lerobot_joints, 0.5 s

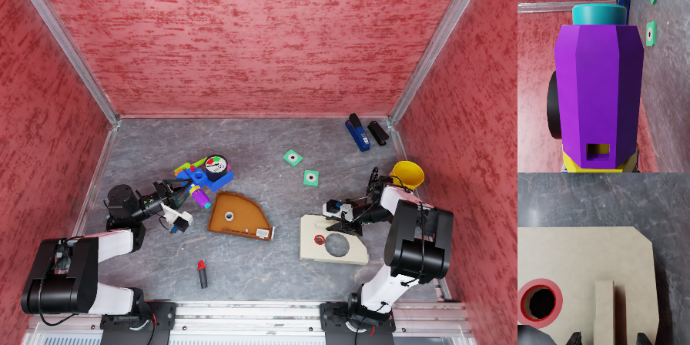R joints -15 101 53 -52 -45 -105, 263 -256 51, 5 70 -71, 100 -8 0, 29. L joints 2 86 22 55 56 99, 332 175 170, 58 -81 -10, -3 9 -99, 36. Camera -83 -38 924, 52 1 -85, 1 -100 -1
{"right_j1.pos": -15.1, "right_j2.pos": 101.2, "right_j3.pos": 52.6, "right_j4.pos": -52.0, "right_j5.pos": -45.1, "right_j6.pos": -105.0, "right_grip.pos": 31, "left_j1.pos": 2.4, "left_j2.pos": 85.5, "left_j3.pos": 21.8, "left_j4.pos": 55.1, "left_j5.pos": 55.6, "left_j6.pos": 98.6, "left_grip.pos": 38}

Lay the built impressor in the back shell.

{"right_j1.pos": -11.3, "right_j2.pos": 98.0, "right_j3.pos": 63.4, "right_j4.pos": -67.6, "right_j5.pos": -40.1, "right_j6.pos": -107.4, "right_grip.pos": 31, "left_j1.pos": -6.5, "left_j2.pos": 91.8, "left_j3.pos": 24.4, "left_j4.pos": 53.9, "left_j5.pos": 63.4, "left_j6.pos": 102.1, "left_grip.pos": 0}
